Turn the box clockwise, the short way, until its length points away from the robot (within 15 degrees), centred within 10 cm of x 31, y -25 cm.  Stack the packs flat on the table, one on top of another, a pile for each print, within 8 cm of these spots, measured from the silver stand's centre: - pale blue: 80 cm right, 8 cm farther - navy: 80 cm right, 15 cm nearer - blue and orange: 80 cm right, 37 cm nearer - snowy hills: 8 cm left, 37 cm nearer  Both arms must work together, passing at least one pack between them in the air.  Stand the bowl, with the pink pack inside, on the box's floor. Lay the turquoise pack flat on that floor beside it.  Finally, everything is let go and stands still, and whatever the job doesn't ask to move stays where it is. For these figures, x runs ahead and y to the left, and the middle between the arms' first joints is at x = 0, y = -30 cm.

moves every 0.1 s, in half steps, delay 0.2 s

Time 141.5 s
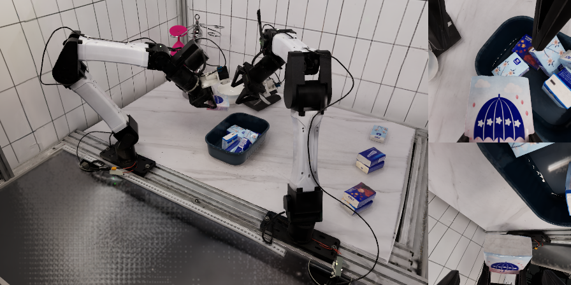C536 R519630495438576518521539410067 L501638494558573536519531407043

R505520496514470485500 L498510559488482499490
R507524500517468485500 L497510576487476497490
R506522502511476489500 L502496557494484495490
R506528505510474487500 L510492556493484492490
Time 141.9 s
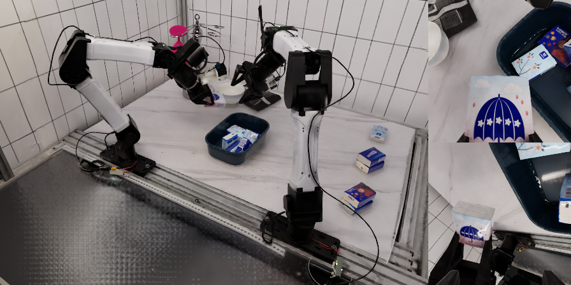C536 R520629494439578517536546419067 L498642505551576540532527409043

R506532505511472486500 L514492564492480491490
R507534508514470485500 L513496578490474493490
R508538506515468484500 L516500585488468493490
R508540506516466482500 L520500583488466493490
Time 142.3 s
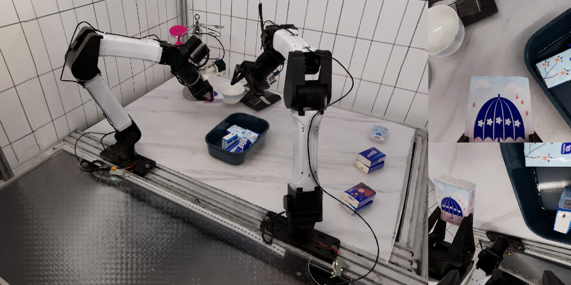C536 R521629494441579517547551428067 L497644515546578543542523412043

R508540506515468484500 L520498579489468491490
R508542506516466482500 L522502580489466491490
R507544508516464482500 L522504580488464493490
R507546508515468484500 L523504575488466493490
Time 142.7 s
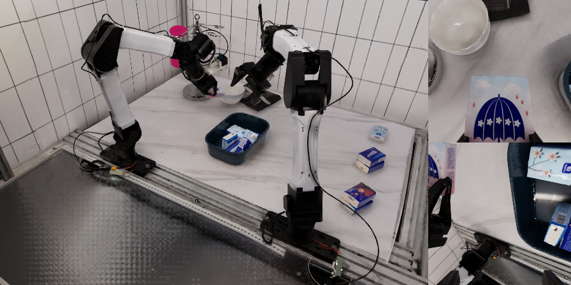C536 R522630494444581517560554441067 L499646529538581545557518420043

R507550508515466484500 L523506575486462495490
R506550509518464483500 L523510575485460496490
R504550508515466484500 L520510566486464499490
R506552509516466482500 L520516566486460502490
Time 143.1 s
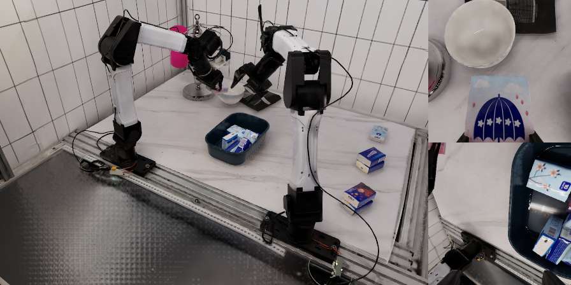C536 R523631495446582518571556456067 L504648541534582546570511429044

R506554509519464482500 L520520566483458502490
R505554506515466484500 L518520559485460503490
R504550505518466483500 L521524559484458505490
R503544510521464483500 L521526554482456507490
